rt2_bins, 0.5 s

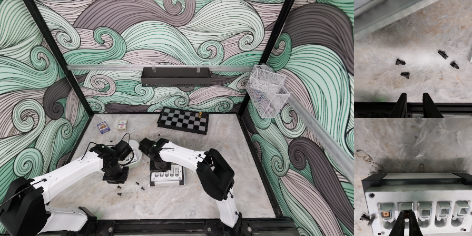R 253 6 83, 17 1 -99, 3 -100 0, 7. L 181 198 97, -1 0 -100, 1 -100 0, 22. Camera -123 -65 854, 69 -1 -72, 0 -100 1

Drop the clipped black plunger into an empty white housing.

0 128 129 127 128 128 129 193 123 130 135 112 114 75 194
